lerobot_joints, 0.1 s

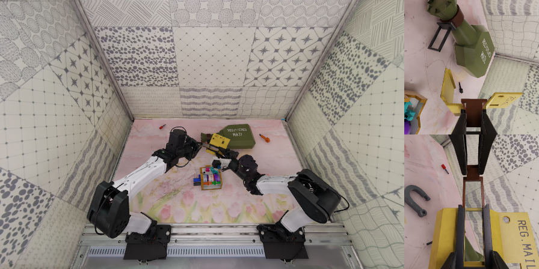R joints 40 90 31 54 1 -59, 339 -28 175, 78 62 -11, 39 -35 85, 34. L joints -28 80 56 -9 13 -82, 354 71 208, 60 -60 -52, 39 -34 85, 15. Camera -128 62 882, 63 0 -77, 0 -100 0
{"right_j1.pos": 40.0, "right_j2.pos": 90.3, "right_j3.pos": 30.8, "right_j4.pos": 53.8, "right_j5.pos": 0.7, "right_j6.pos": -59.2, "right_grip.pos": 37, "left_j1.pos": -28.3, "left_j2.pos": 80.0, "left_j3.pos": 56.4, "left_j4.pos": -8.8, "left_j5.pos": 13.2, "left_j6.pos": -82.2, "left_grip.pos": 16}

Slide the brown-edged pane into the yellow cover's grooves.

{"right_j1.pos": 40.0, "right_j2.pos": 90.5, "right_j3.pos": 30.8, "right_j4.pos": 53.8, "right_j5.pos": 0.1, "right_j6.pos": -59.1, "right_grip.pos": 0, "left_j1.pos": -29.7, "left_j2.pos": 81.6, "left_j3.pos": 56.4, "left_j4.pos": -7.2, "left_j5.pos": 13.7, "left_j6.pos": -83.5, "left_grip.pos": 0}
